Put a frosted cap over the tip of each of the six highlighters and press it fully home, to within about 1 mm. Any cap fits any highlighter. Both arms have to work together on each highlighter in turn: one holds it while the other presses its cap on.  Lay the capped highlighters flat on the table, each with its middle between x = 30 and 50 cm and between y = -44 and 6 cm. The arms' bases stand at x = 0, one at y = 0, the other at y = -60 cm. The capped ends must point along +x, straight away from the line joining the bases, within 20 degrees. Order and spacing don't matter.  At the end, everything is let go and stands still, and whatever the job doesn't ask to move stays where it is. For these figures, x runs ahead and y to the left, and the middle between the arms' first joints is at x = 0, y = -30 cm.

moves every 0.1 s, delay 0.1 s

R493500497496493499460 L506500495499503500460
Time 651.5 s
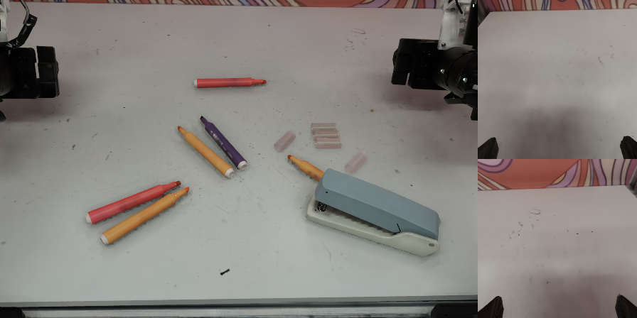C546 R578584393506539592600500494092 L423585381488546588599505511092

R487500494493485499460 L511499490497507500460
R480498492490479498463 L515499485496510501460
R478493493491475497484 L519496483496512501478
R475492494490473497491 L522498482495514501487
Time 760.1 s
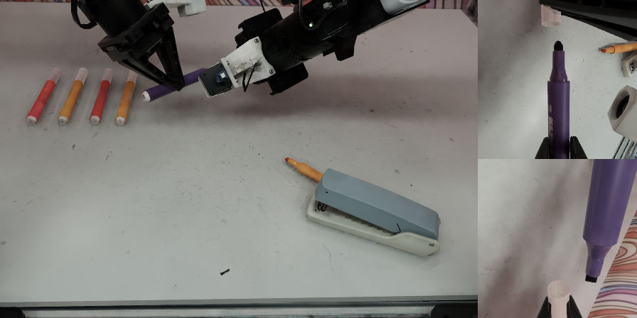C546 R504585381451569553454428552014 L483580362555582485557449436014

R497478504508502505490
R497478504508502505490
R496477504508502505490
R496477504508502505490
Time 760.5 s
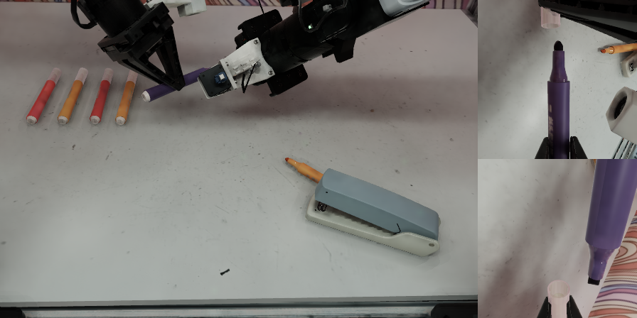C546 R504585381451569554455428552014 L483580362555582485557449436014

R496480504507501505490
R497486504505501504490
R499495503502501502490
hold
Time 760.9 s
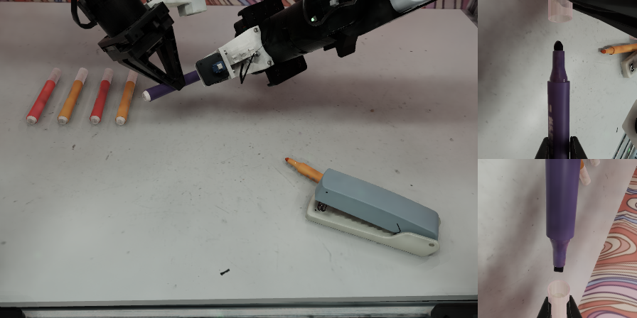C546 R503579382449563559459423548014 L483580363556582485557449435014

hold
hold
R500502499
R500502499
R500502499
R500502499
R500502499
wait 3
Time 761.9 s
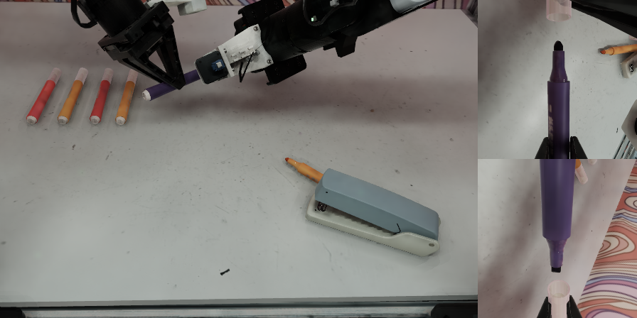C546 R503579382449563559459422548014 L483579363556582486557450435014

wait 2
R498502497500499500490
R495502495500498500490
R493502494
R492500495500498500490
R493500495500498500490
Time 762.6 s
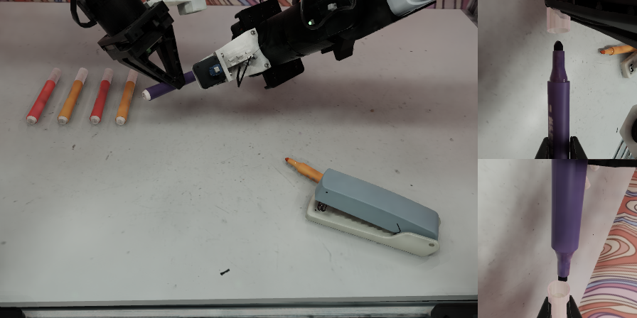C546 R501580380449563558458423548014 L483579362556582486557450435014

R492500494500497500490
R490500492499499501490
R488500490499500502490
R485500488
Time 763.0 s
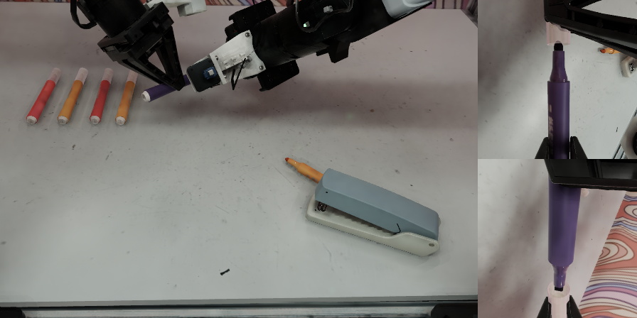C546 R499580378448563557458423547014 L483580362555582485557450435014

R483500487
R487500490
R487500490499497501490
R487500490500496501490
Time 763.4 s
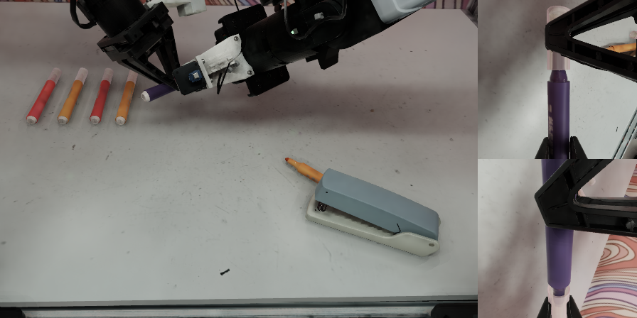C546 R496580375448563558461422549014 L483580362555582485557449436014

R488501492500495501490
R487501491499495501490
R485501489499494501490
R483501488499494501490
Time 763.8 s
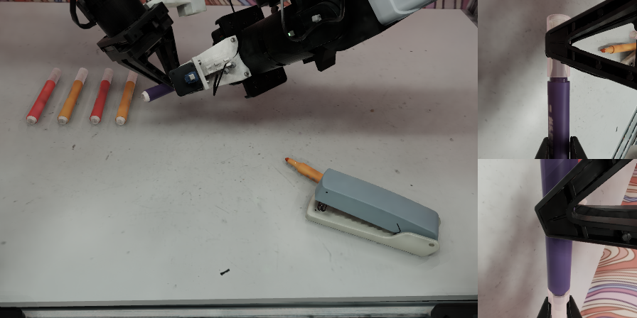C546 R495580375449563558461423550014 L483580362555582485557450436014

R481501487499493502490 L501500502
R482500487499493502490 L501500502
R482500488499493502490 L501500503
R482500488499492502490 L501500503
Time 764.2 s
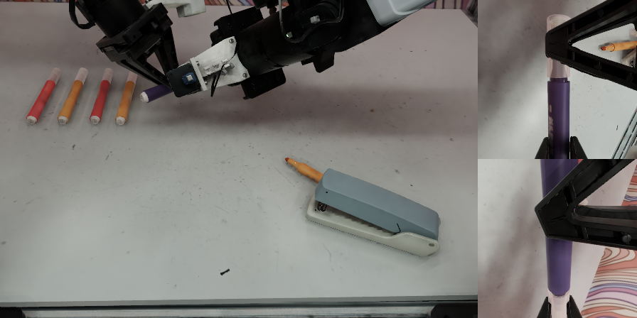C546 R495580375449563558461423550014 L483580362555582485557450435014

R482500488499492502490 L502500503
R482500488499492502490 L502500503
R482500489499492502490 L502500503
R483500489499493502490 L501499503
R484499490500493502490 L502499504
R486499491500493501490 L503499504
